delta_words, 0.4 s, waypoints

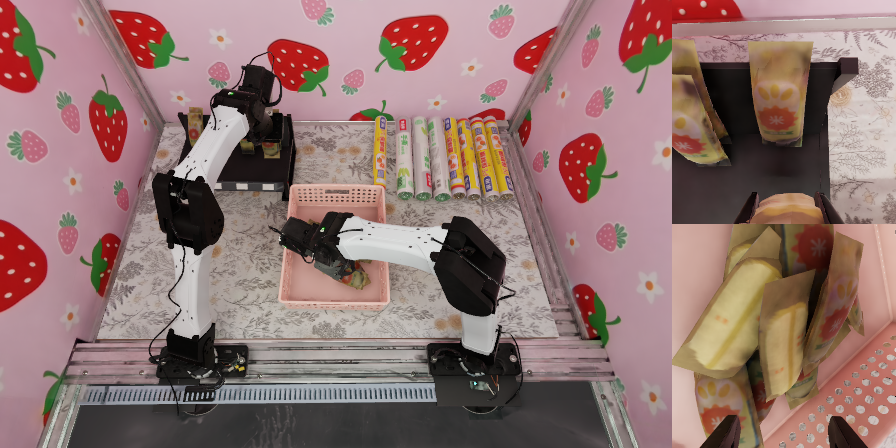R 9 801 398, 16 88 44, 49 -46 74, 54. L -185 714 707, 2 85 53, 100 1 -4, 32. Camera 889, -1 86 51, 100 1 0

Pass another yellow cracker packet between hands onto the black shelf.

R right 5 down 1 near 1 tipright 1 close 1 L left 4 down 3 away 7 tipaway 1 tipleft 1 close 2
